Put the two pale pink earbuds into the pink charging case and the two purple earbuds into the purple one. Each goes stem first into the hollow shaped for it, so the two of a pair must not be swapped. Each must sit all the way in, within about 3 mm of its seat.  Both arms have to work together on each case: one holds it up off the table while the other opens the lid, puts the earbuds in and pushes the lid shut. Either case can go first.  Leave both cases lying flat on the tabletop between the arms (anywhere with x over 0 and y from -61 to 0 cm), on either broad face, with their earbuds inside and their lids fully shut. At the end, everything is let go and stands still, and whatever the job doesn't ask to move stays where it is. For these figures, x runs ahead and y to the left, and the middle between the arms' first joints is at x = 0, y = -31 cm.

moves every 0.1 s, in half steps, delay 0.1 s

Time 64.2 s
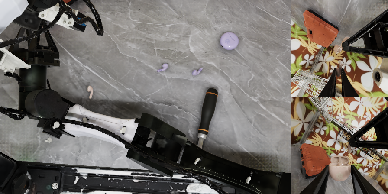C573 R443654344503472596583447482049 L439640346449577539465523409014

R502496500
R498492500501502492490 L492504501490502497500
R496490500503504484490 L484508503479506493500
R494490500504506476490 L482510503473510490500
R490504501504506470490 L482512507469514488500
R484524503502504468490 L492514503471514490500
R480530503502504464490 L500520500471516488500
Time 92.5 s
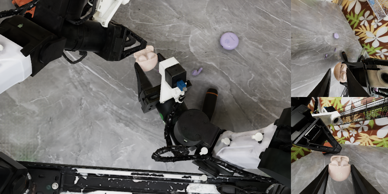C573 R504657322458499591590515541049 L500653328579559514555440442038

R500504500 L503484508467528486506
R500504500 L502486500465530484508
R500504500 L502484498465530484505
R500504500 L501484492475522486500
R500504500 L501482488483516487500
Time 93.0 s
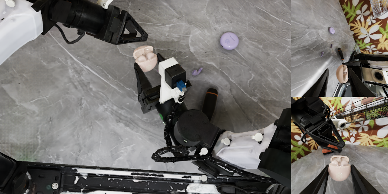C573 R504657322458499591590515542049 L501653332582557492546427450048

R500504500 L501478486491510489500
R500504500 L504476494497506488500
R500504500 L504478502499504490500
L504480504499504490500
L502482506499502492500
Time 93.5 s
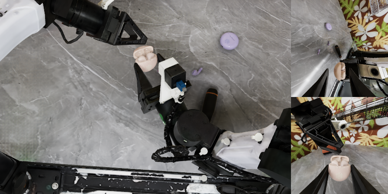C573 R504657322458499591590514542049 L500653330582555485542423452048

L502488504
hold
hold
hold
hold
